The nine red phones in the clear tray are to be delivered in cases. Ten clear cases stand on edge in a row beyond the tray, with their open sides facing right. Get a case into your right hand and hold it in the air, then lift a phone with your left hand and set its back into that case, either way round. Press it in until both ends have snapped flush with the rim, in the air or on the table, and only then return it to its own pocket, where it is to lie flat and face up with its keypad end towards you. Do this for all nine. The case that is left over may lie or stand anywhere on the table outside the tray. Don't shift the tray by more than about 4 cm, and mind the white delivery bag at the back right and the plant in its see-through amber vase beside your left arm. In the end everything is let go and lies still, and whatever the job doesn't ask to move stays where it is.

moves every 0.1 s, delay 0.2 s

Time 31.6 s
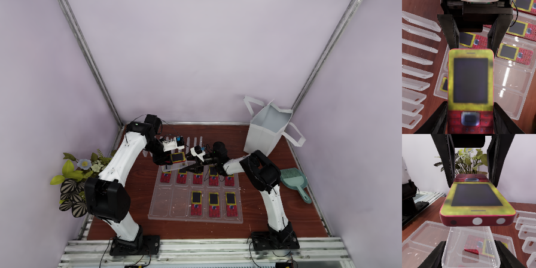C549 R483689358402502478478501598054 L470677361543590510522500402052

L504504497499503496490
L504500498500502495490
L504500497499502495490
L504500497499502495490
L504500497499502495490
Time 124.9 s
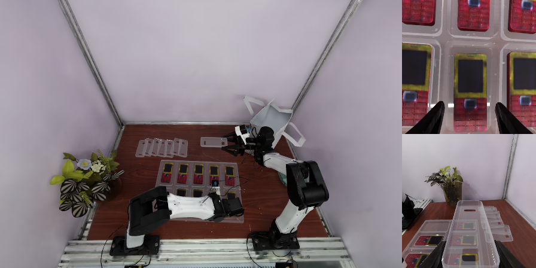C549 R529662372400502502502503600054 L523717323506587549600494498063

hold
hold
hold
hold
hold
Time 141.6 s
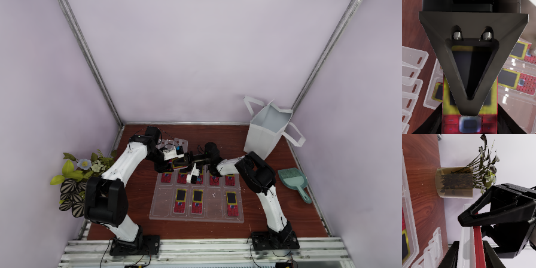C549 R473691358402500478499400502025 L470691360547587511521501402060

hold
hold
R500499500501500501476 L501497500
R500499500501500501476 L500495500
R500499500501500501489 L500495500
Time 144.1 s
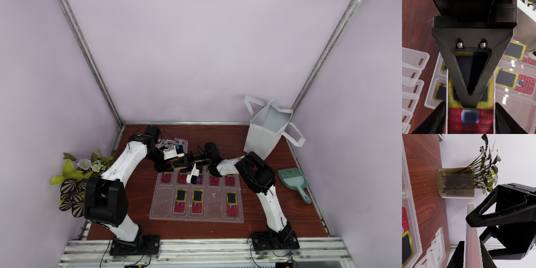C549 R473692358403501478498400503017 L470690360548587511521501402056

hold
hold
hold
hold
R515500503500500500516
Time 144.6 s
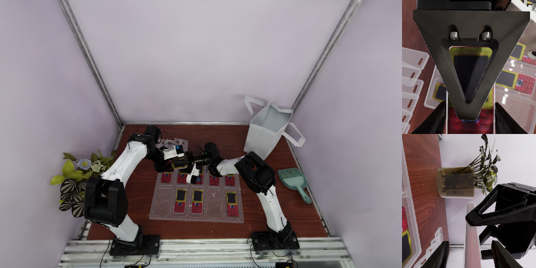C549 R472692358402501478499400502050 L470690360548587511521500402056

R529501507500499500516
R531501506500499500508
R538494510501500501529
R540487508502499502529
R543486506503498502515
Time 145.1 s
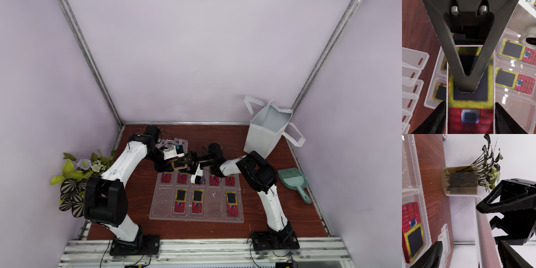C549 R479695360402502479497400504072 L470690360548587511521500402056

R545486507502500502500 L509503495500495500490
R546487506502502501500 L518506489499489499490
R544488504501503500500 L523508484499485499490
R539479506502503500500 L524507483499481499490
R535471509502504500500 L522506489500478499490
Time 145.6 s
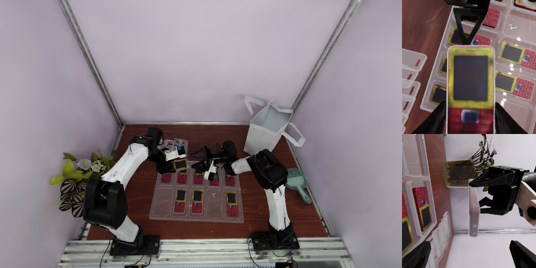C549 R496693365401501484498400504094 L474691358549587511524499403056

R531468510501504500500 L520507492500477499490
R529467509499503500500 L520508493500476499490
R528469508498503499500 L520508493500475500490
R527470508496503499500 L520507494501475499490
R527467506496503499500 L520506495502474499490
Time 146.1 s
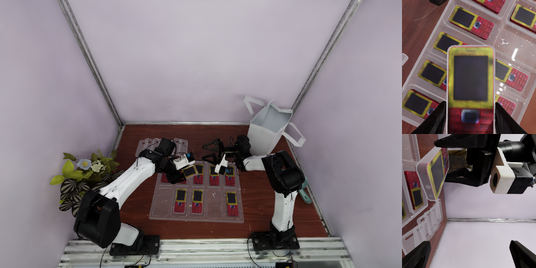C549 R509681370400500492500400498094 L485694349547586517541496409056

R527464505496503499500 L519506495502473499490
R527463505496503499500 L519506496502473499490
R527461503496503499500 L519506497502473498490
R528462501496503499500 L519506497503472498490
R528464499495503500500 L518506497503473498490
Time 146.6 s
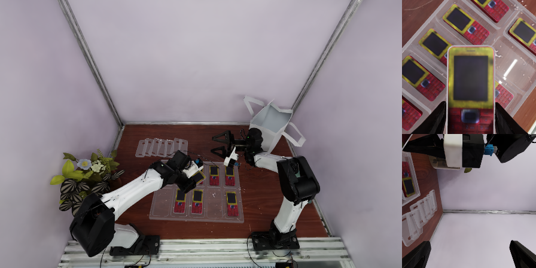C549 R519668373400500498500400498094 L495698342542587525560494420056

R519476498495501500500 L522508494503470498490
R510487498495500499500 L525511493502468498490
R503495499495499499500 L517512498502473499490
R502496499497499499500 L518510499502471499490
R502494499 L522505499504469497490
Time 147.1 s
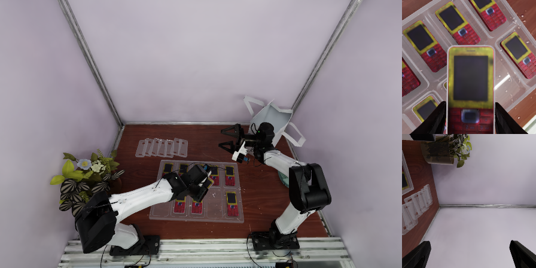C549 R527658374400499503501400500094 L506701333536587532577492436056

R502494499 L519501502505474497490
R502494499 L522503497504473497490
R502496499 L522504497504470498490
R502498499 L517503501505474499490
L514509497504475499490
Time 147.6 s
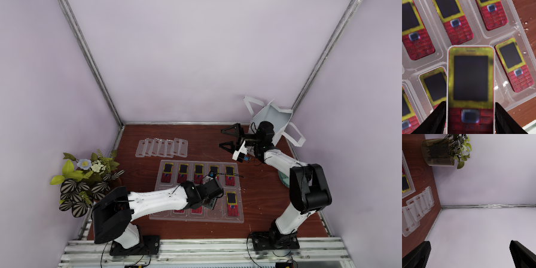C549 R527658373400500502500400502094 L516705327528588539590490458056

L506512500504474500490
L506512502504475501490
L502514504505480502490
L495514506505485503490
L491513509506489505490
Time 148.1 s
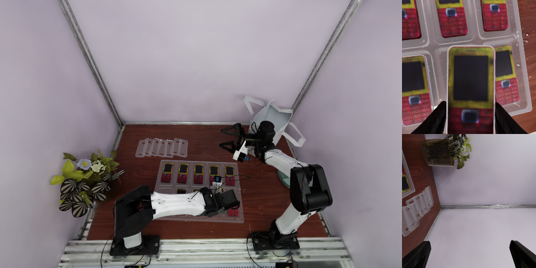C549 R527657373400500502500400502094 L525709322520588543597487480055

L492512510506491505490
L493511509506493505490
L494510508505494505490
L495509508506495505490
L495509508506495505490
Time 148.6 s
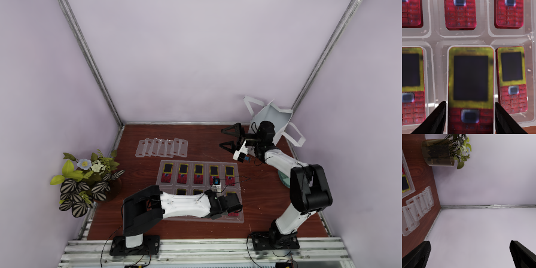C549 R527657373400500502500400502094 L524714322514589544599489489055

L495507508506495504490
L495503508506496504490
L495500508506497503490
L496500508506497503490
L495500508506497503490
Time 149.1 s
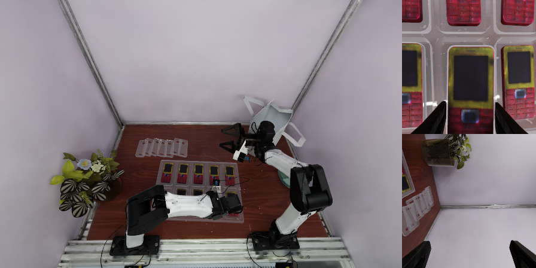C549 R527657373400500502500400502094 L524717322512589543599491492055

L495500508506497503490
L495500507506497503490
L496500505505498503490
L497500503503499502490
L498500502
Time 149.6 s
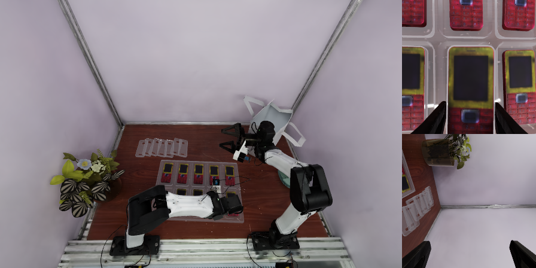C549 R527657373400500502500400502094 L524717323510588547599493493055

L498500501
hold
hold
hold
L499507500499500502490
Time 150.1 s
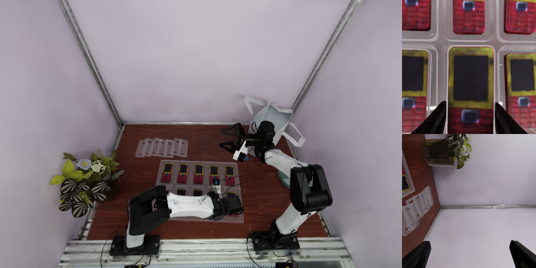C549 R527657373400500502500400501094 L523717324508587549600494494055

L499513500499500504490
L499518500498500505490
L500520500498500505490
L501515500499500504490
L502511500
L501509501499500502490
L500508500499500502490
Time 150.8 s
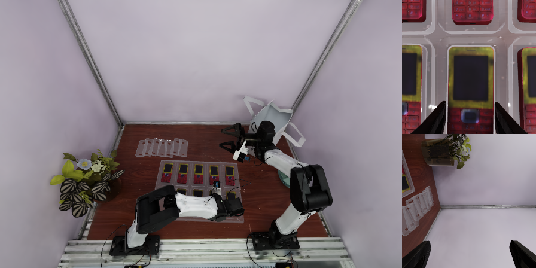C549 R527657373400500502500400501094 L522723324502588547600501494055

L501506500499500501514
L501504500499500501505
L500504500
L499504499
L500504499
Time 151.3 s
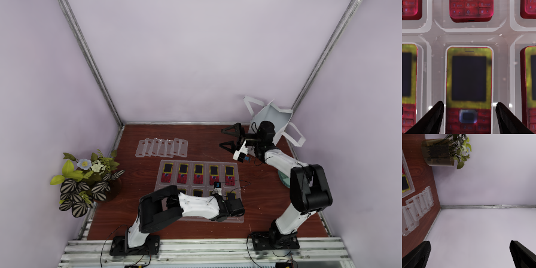C549 R527657373400500502500400501094 L523725324501588547600502494062

L500504499
L500503499
hold
hold
L500479499501500493500
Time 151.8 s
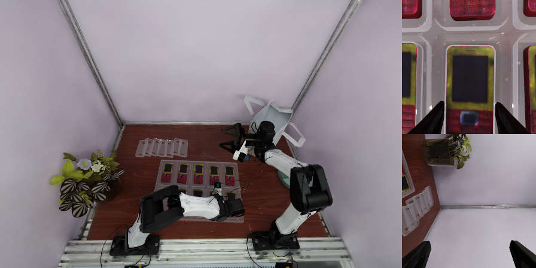C549 R527657373400500502500400501094 L522725324500588547600503494060

L500456499502500487500
L499435499503500486500
L499421500504500486500
L491440512503499494500
L482462525503499502500
L479482525502499506500
L475491531502500508509
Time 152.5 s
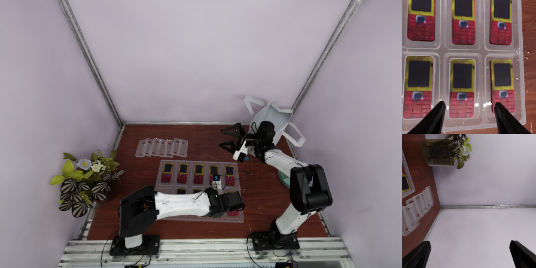C549 R527657373400500502500400502094 L524705325513585551599488494060

L477491534502501506509
L477491540503501506505
L478491542503502505500
L481491542503503505500
L483492541503503504500
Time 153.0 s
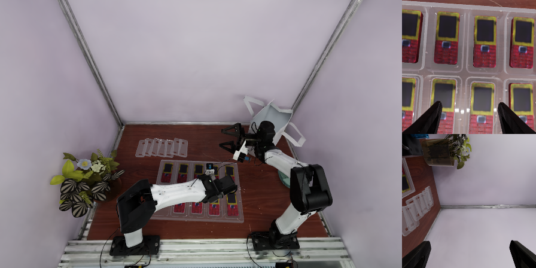C549 R527657373400500502500400502094 L514704339503586551600498499069

L484493542503503504500
L485496542503503504500
L485497542502504505500
L485497543503504504500
L486496543503503504500
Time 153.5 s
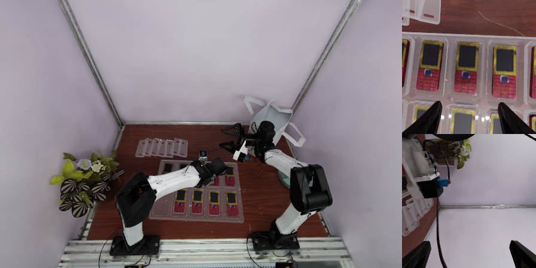C549 R527657373400500502500400502094 L504702355496585553600505500069

L485496543503503504500
L486496543503503504500
L485496544503503504500
L484496544503503504500
L484496544503503504500
